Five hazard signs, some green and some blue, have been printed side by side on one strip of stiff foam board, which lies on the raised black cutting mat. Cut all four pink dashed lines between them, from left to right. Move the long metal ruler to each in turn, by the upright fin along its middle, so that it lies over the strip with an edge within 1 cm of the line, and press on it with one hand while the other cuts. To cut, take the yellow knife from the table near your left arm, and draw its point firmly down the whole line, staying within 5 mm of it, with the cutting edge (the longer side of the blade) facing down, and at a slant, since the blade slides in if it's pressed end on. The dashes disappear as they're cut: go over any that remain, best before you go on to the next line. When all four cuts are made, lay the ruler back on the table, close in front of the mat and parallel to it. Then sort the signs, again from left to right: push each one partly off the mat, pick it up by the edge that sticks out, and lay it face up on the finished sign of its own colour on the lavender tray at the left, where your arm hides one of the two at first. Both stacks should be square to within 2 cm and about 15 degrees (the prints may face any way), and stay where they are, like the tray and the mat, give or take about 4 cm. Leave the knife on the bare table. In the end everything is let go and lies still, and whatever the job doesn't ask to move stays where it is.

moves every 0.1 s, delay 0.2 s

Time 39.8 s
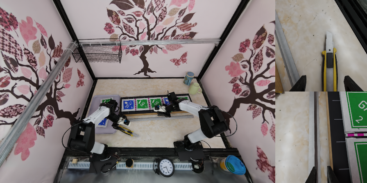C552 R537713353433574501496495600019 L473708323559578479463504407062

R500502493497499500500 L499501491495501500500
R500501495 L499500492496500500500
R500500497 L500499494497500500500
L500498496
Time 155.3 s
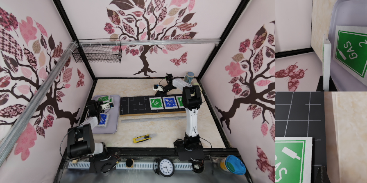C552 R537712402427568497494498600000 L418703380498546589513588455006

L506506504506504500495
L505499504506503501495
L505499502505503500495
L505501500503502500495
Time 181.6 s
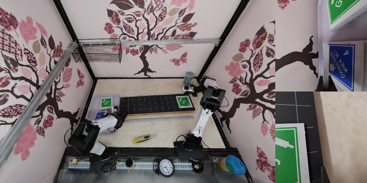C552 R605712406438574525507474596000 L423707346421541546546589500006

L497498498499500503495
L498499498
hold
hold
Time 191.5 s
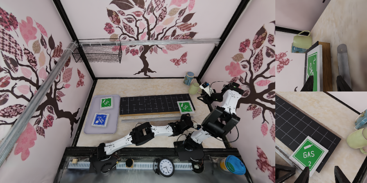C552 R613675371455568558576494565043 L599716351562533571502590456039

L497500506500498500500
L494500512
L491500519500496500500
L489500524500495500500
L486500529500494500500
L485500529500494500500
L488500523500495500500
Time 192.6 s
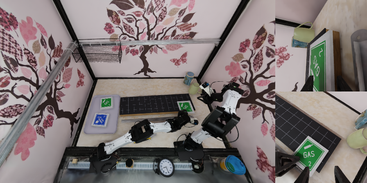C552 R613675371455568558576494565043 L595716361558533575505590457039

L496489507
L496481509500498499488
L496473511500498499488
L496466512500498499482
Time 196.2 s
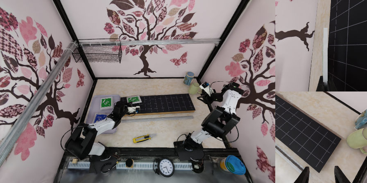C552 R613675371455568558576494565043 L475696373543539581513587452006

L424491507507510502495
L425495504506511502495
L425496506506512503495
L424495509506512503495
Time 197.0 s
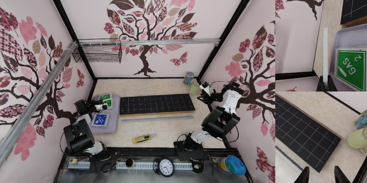C552 R613675371455568558576494565043 L418697378541535584517588455006

L501517504507507504495
L499510505508505504495
L498505505507504504495
L497501505506503504495
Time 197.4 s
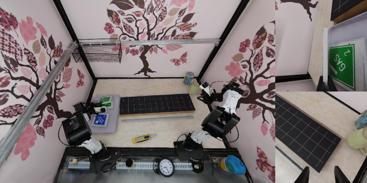C552 R613675371455568558576494565043 L418704377547535581516587453006

L497501504505503504495
L497501503505503504495
L498501503505502503495
L497501503504502503495
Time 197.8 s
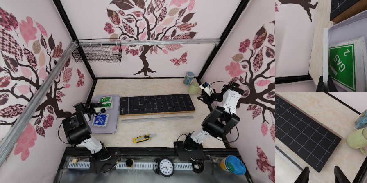C552 R613675371455568558576494565043 L418704377547534581514588454006

L498501503503502502495
L498501502502501502495
L499499502
L499497502
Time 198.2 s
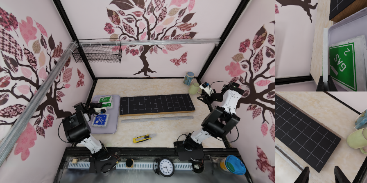C552 R613675371455568558576494565043 L418705378548533581512589456006

L499498502
hold
hold
hold
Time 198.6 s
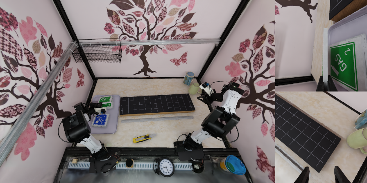C552 R613675371455568558576494565043 L418705378548533582511590458006

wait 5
L505501499
L509501498499498501495
L509505498
L507510497
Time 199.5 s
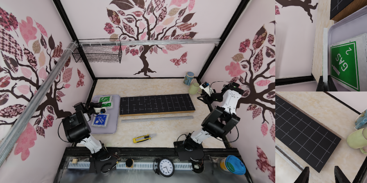C552 R613675371455568558576494565043 L418705378547533582511590458006

L503510498
L501511499
L501511499500498500514
L502510497499498500509
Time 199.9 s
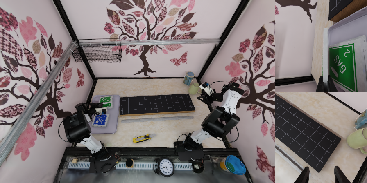C552 R613675371455568558576494565043 L419706379546533582510590459006

L502507497499499500506
L502505497
L502505497
L502505497
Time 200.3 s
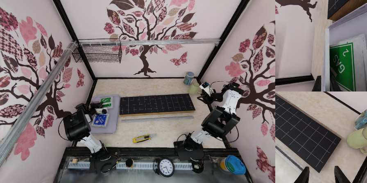C552 R613675371455568558576494565043 L419707379546532583510591459014

L502505497
L502507497494499499505
L502509498490499498505
L502514497485500498507
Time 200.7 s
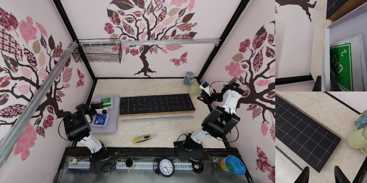C552 R613675371455568558576494565043 L419708378545533583511590458015

L500515498483500498500
L499514498484500498500
L501515496486500498500
L501514491489500498500
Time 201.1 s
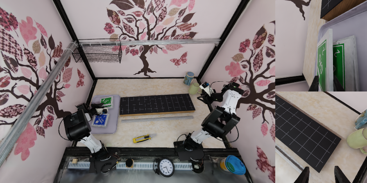C552 R613675371455568558576494565043 L419712378546543578513583447022

L501509489493500499500
L501504486496501500500
L502501482
L503499478
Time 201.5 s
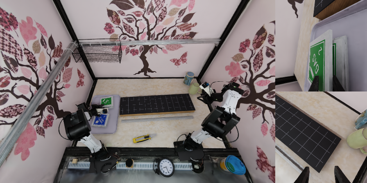C552 R613675371455568558576494565043 L420715375546548574515578440022

L502495478
L502487482501501500508
L503481485501501500508
L503461492504501500507
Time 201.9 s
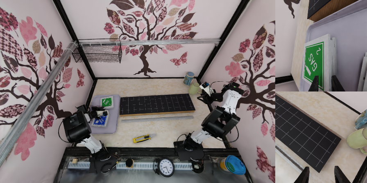C552 R613675371455568558576494565043 L420716370546550573514577438026

L503446497506502499500
L508436501509497504510
L512431504511492507509
L516443502510486511513
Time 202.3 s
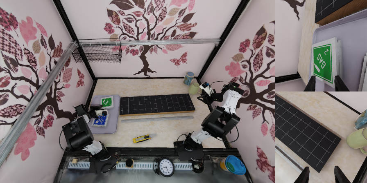C552 R613675371455568558576494565043 L420703369543547577512582444036

L516459501508482511508
L509475501506478512512
L504478503507475513508
L498477505508477512508
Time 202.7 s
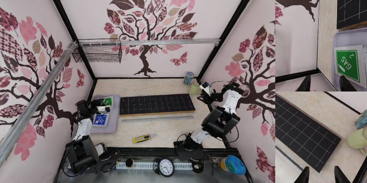C552 R613675371455568558576494565043 L429686370530542586505589455052

L494476505508478511500
L487483504506483507500
L486489502504487505500
L488491501504492503500
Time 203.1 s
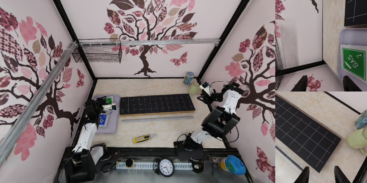C552 R613675371455568558576494565043 L432682371512539591501592460059

L492491501504495501500
L496491500504497501500
L497490500504498501500
L498491500503499501500
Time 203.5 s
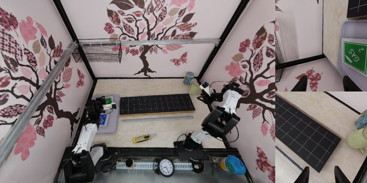C552 R613675371455568558576494565043 L429682371505539592502592460059

L499494501
L500497501
L500498501
L500498501
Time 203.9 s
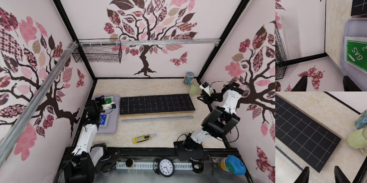C552 R613675371455568558576494565043 L429680371504537593502593463059

L500498501
hold
hold
hold
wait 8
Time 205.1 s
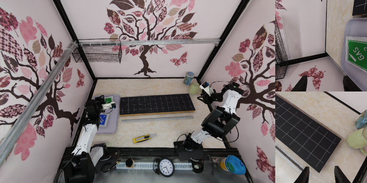C552 R613675371455568558576494565043 L429679371504537593502593463059

hold
hold
hold
hold
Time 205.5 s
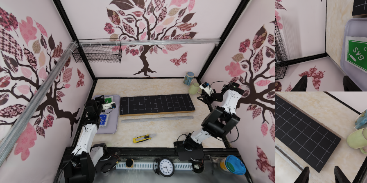C552 R613675371455568558576494565043 L429679371504537593502593463059

hold
hold
hold
hold
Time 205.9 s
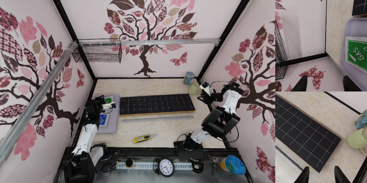C552 R613675371455568558576494565043 L429679371504537593502593463059

hold
hold
hold
hold
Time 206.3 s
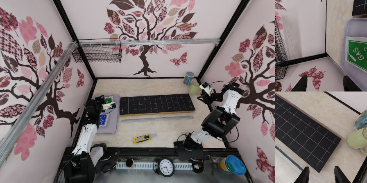C552 R613675371455568558576494565043 L429679371504537593501593463059

done
